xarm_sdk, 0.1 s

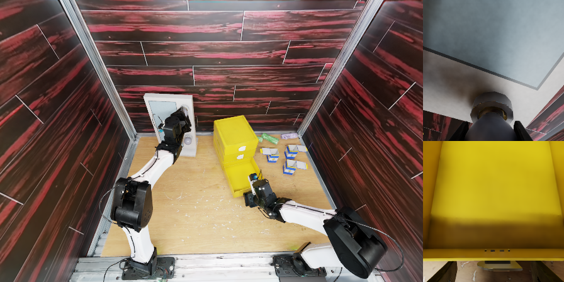R 300 -154 46, 63 17 -76, 26 -97 -1, 68. L 577 180 345, 99 -11 0, 4 37 93, 41. Camera -76 60 882, 66 -2 -75, -2 -100 1
right.set_servo_cartesian([299.7, -153.8, 46.4, -179.6, -40.4, 14.6])
right.set_gripper_position(662)
left.set_servo_cartesian([577.2, 180.1, 345.1, 89.8, 21.9, 83.8])
left.set_gripper_position(404)

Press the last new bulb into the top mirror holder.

right.set_servo_cartesian([299.5, -153.7, 46.3, -179.7, -40.4, 14.6])
right.set_gripper_position(659)
left.set_servo_cartesian([578.2, 180.0, 345.3, 90.1, 24.0, 84.4])
left.set_gripper_position(333)
